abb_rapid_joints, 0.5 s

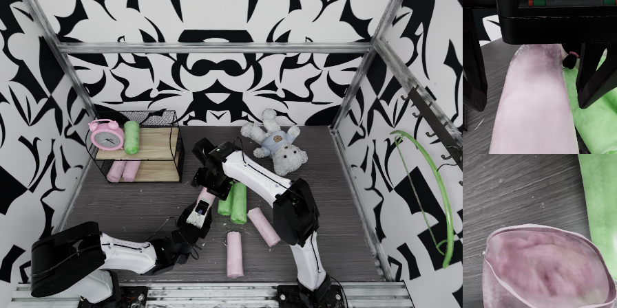R joints 44 119 107 -67 -7 65, 315 20 119, 7 24 -97, -34 -91 -25, 75. L joints -64 89 24 45 -46 0, 260 38 112, 93 -29 -24, -35 -90 -27, 44. Camera -127 -44 899, 62 -2 -79, -1 -100 2
T_ROB_R: MoveAbsJ [43.9,118.5,107.1,-66.9,-7.1,64.9], vmax, fine, tool0;
T_ROB_R: g_MoveTo 75.4;
T_ROB_L: MoveAbsJ [-63.9,88.8,23.9,44.8,-45.8,0.4], vmax, fine, tool0;
T_ROB_L: g_MoveTo 44.3;

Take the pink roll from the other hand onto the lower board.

T_ROB_R: MoveAbsJ [42.1,114.1,110.1,-74.4,-7.0,63.0], vmax, fine, tool0;
T_ROB_R: g_MoveTo 76.1;
T_ROB_L: MoveAbsJ [-63.9,88.9,23.9,44.7,-45.8,0.4], vmax, fine, tool0;
T_ROB_L: g_MoveTo 0.0;
